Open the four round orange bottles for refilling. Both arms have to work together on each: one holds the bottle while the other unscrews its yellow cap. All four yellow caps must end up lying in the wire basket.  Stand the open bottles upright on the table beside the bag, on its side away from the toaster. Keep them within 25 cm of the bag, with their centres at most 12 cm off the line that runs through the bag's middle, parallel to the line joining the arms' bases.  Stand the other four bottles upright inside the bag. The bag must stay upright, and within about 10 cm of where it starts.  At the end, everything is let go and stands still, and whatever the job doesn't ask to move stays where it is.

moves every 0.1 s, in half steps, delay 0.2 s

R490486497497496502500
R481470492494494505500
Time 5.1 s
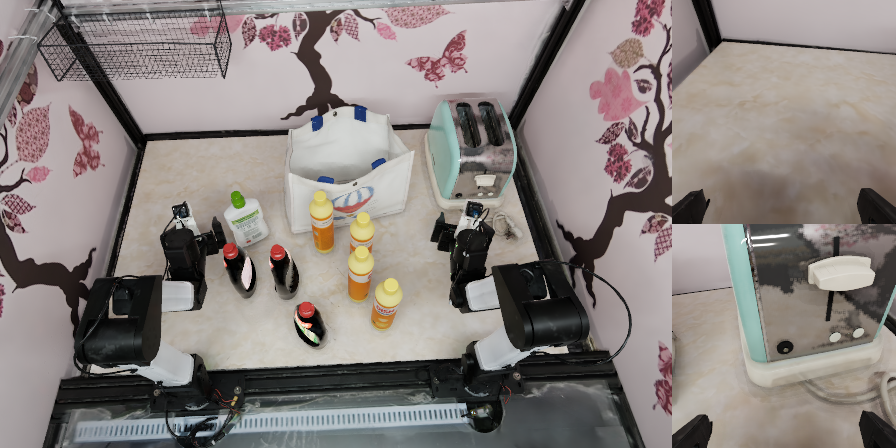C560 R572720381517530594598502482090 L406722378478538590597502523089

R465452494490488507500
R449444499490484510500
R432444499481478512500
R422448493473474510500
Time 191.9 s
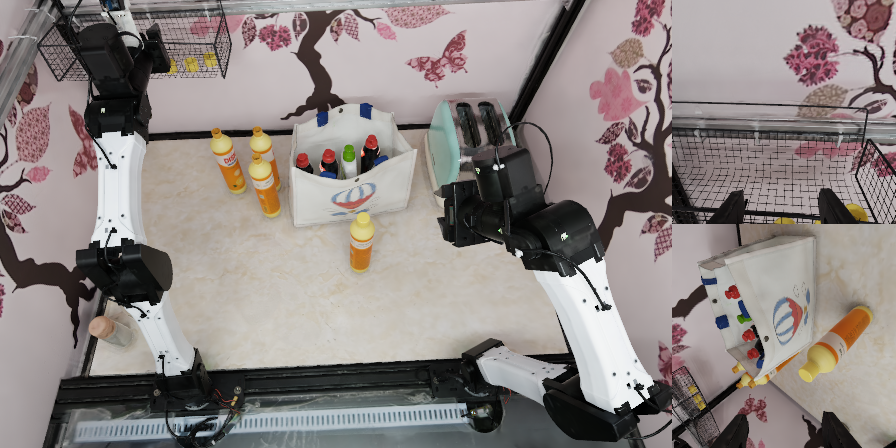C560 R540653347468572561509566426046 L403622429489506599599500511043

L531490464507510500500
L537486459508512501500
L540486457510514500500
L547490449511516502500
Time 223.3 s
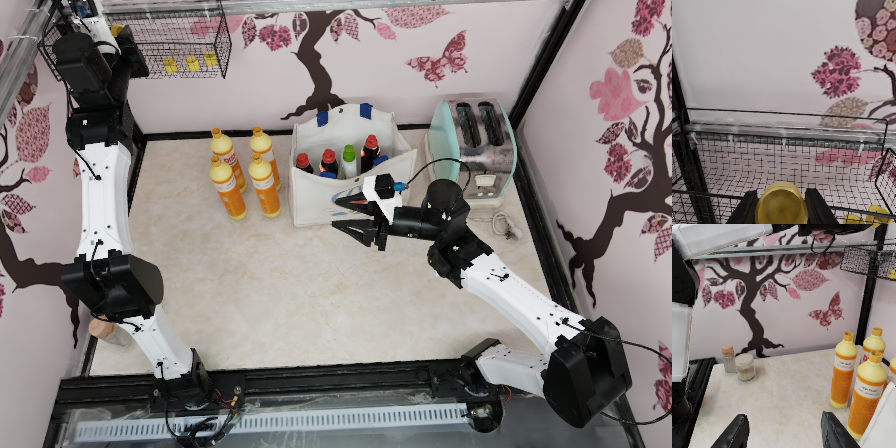C560 R494659347401501516516501599045 L394618425484500599599500516027

L493512540
L494518545502498499490
L495520546
L498532544497498500490
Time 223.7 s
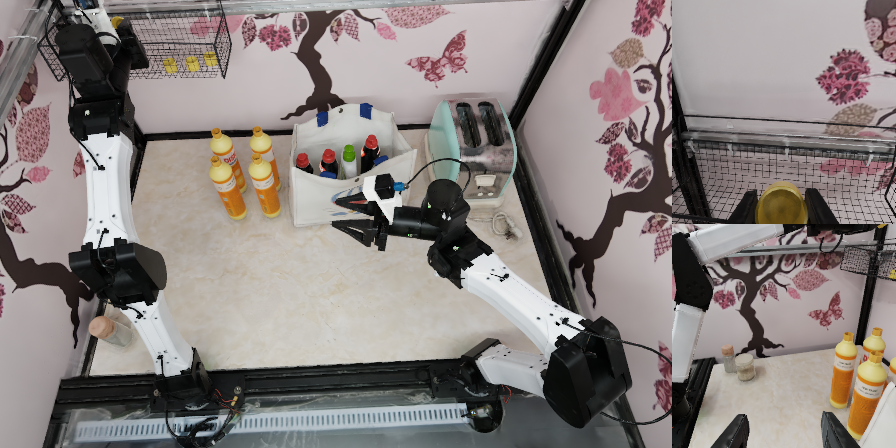C560 R494659347401501516516501599045 L393619431484499599599500516027

L497542540493498498490
L496548525488498497490
L495548516485498496490
L496532508488500497490
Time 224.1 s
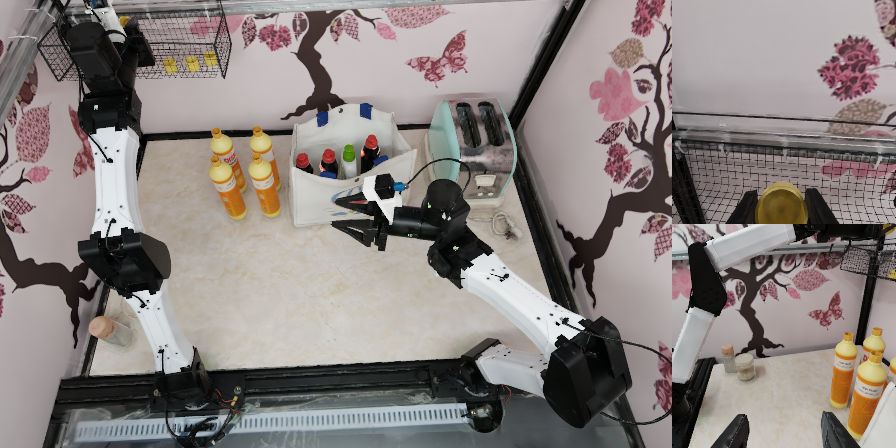C560 R494659347401501516516501599045 L393624436484502599599500516027

L498520507493500498490
L498512507
L496512508
L496510508
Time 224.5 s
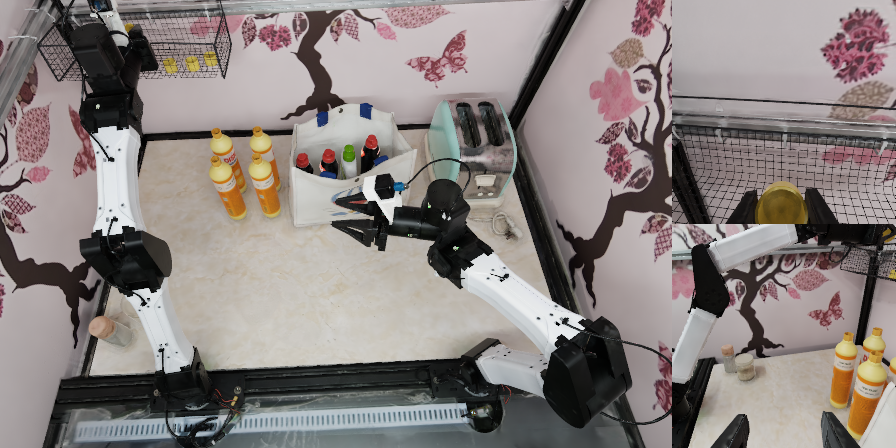C560 R494659347401501516516501599045 L393627436484507598599500516027

L496510508
L498508507
L498506504
hold
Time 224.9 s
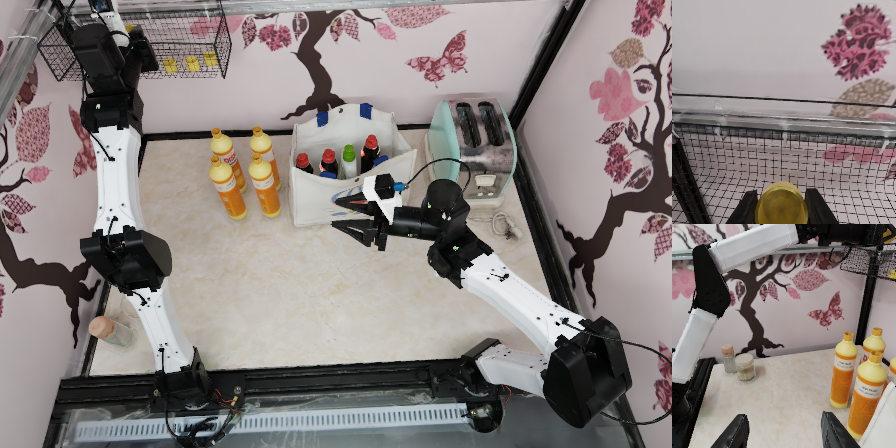C560 R494659347401501516516501599045 L393628437484507598599500516027

hold
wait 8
L500496500500500500517
L500496500500500500517
L500498500500500500516
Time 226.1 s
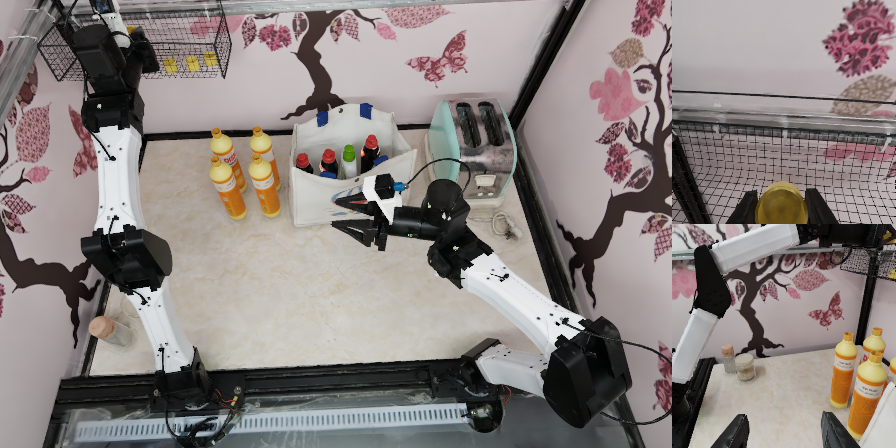C560 R494659347401501516516501599045 L393628437484508598599500516028

L500508503
L500512503
L500512503
L500512503
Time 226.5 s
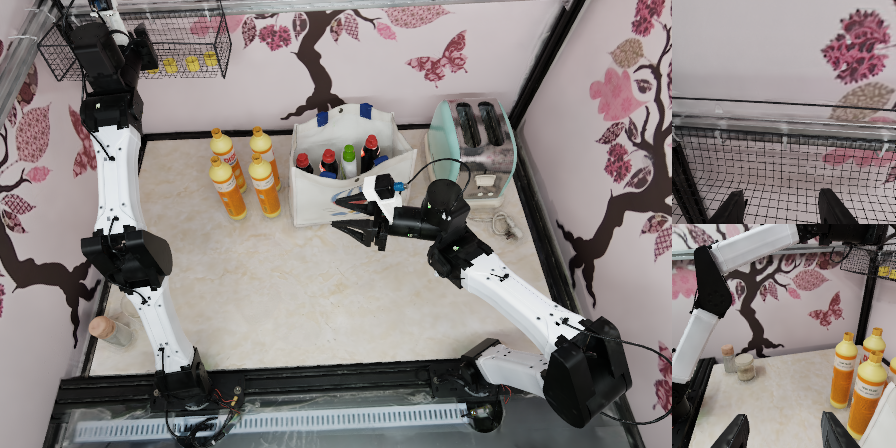C560 R494659347401501516516501599045 L393627437484506598599500516043

L501492484500500500500
L503472465
L505456451503500500500
L508424431508500501500
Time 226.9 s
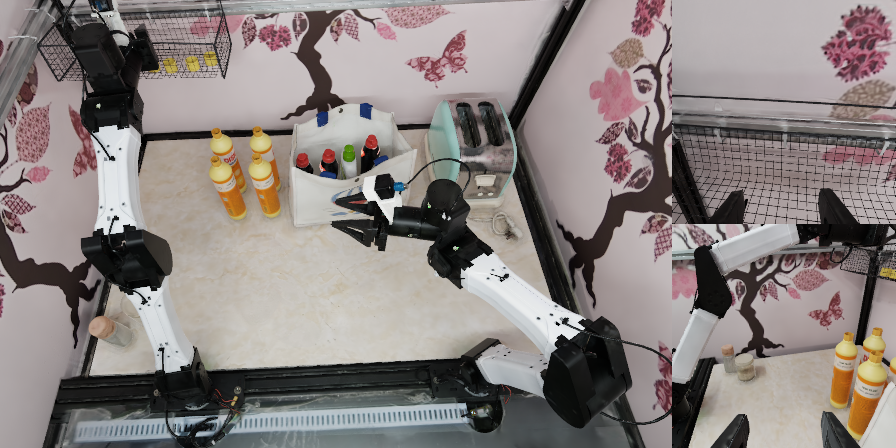C560 R494659347401501516516501599045 L393630438484509598599500516043

L511408414514500502500
L509402408517500502500
L509416408517500502500
L507424412518500504500
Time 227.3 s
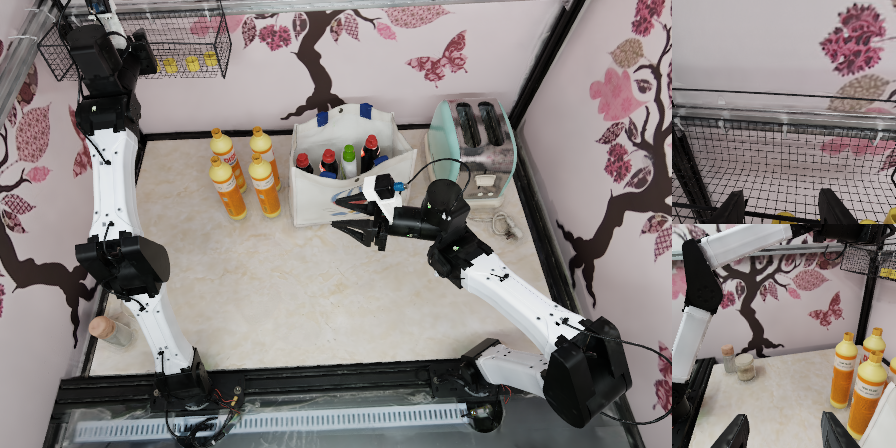C560 R494659347401501516516501599045 L394625430484509598599500517043

L504444409517500502516
L503452405517500502516
L504464399515502504509
L504468396515502504500
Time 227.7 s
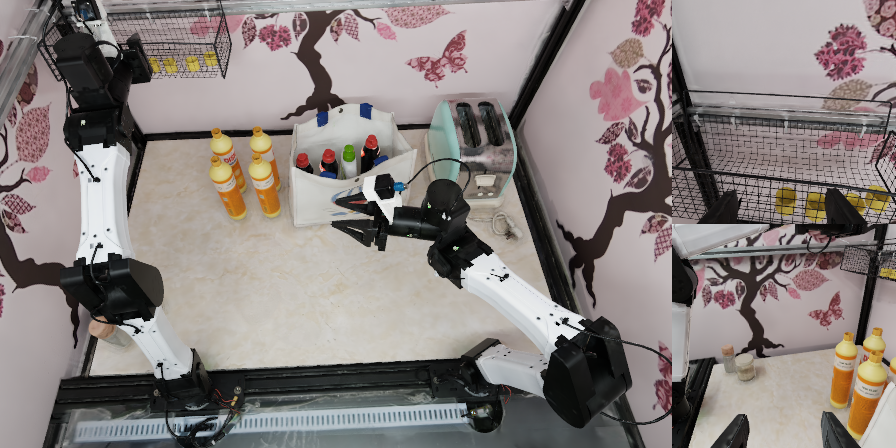C560 R494659347401501516516501599045 L395623418483509598599500517059

L501490422510502503500
L499510448504500502500
L498504474
L499496486
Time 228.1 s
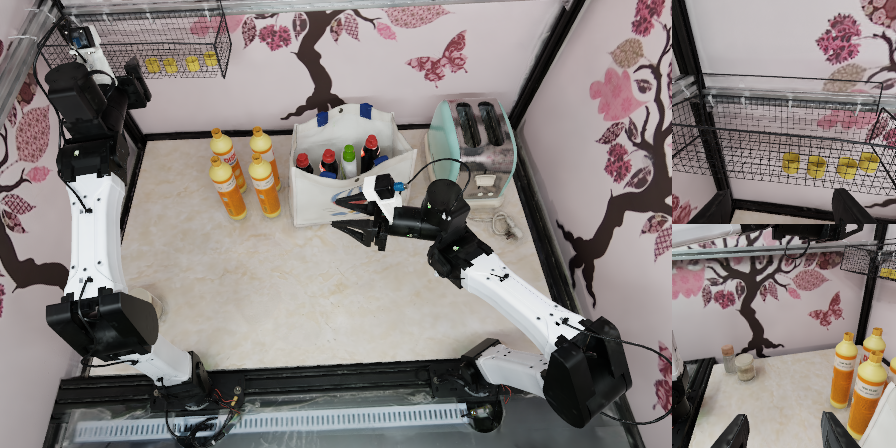C560 R494659347401501516516501599045 L395626407483509598599500517059

L498476484510500503500
L500468483511502502500
L500468483510500503500
L500470483510500503500
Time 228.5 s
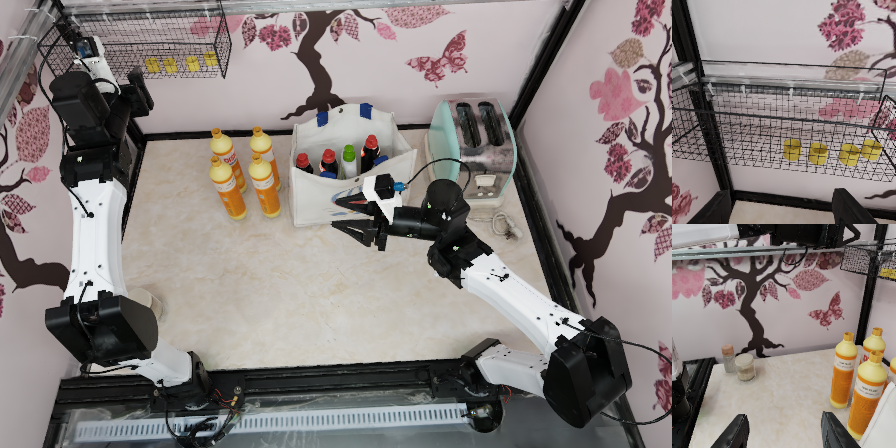C560 R494659347401501516516501599045 L395629407483512598599500517059

L501472484510500503500
L501474484508500501500
L501482492
L500494497
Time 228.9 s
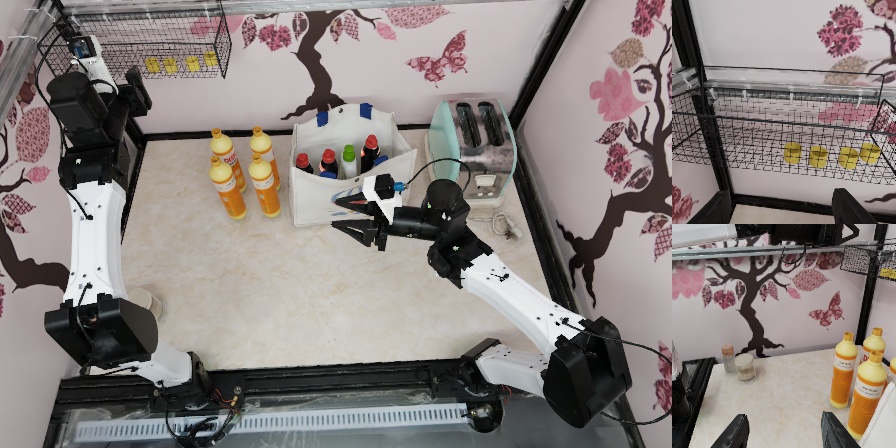C560 R494659347401501516516501599045 L395626405483508598599500517059

L501504502
L500508503
L500508503
L500508503
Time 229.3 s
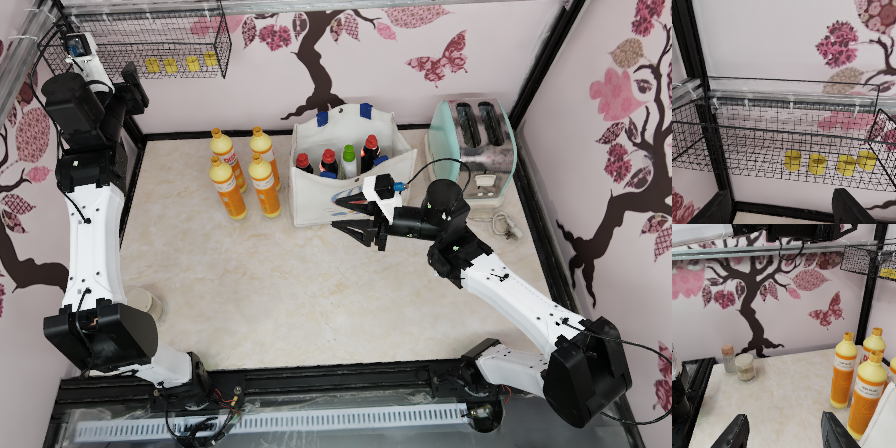C560 R494659347401501516516501599045 L395624404483506598599500517059

L500508503
L500508503
L500508503
L500506503
L500506503
L500506503
L500506503
L500506503
L500506503
L500506503
L500504503
L500504503
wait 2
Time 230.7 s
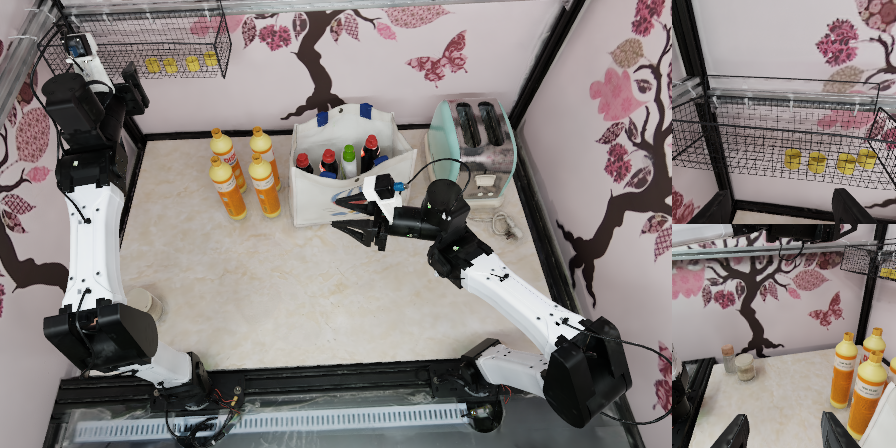C560 R494659347401501516516501599045 L395625404483507598599500517059

hold
hold
hold
hold
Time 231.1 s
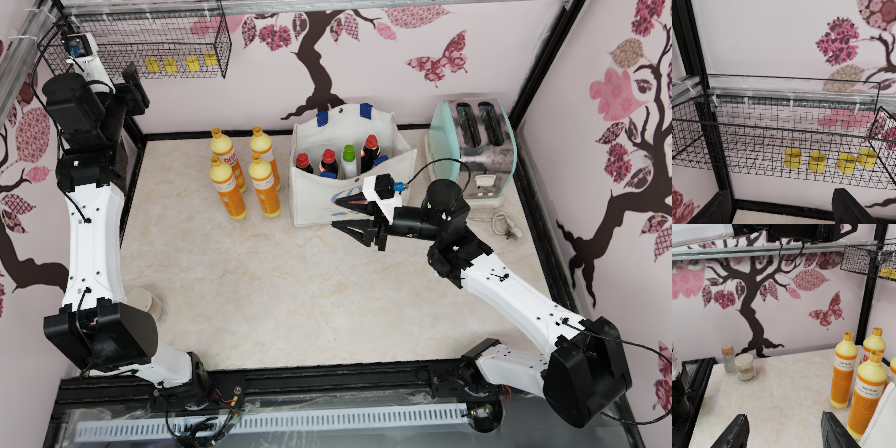C560 R494659347401501516516501599045 L395625404483507598599500517059

done
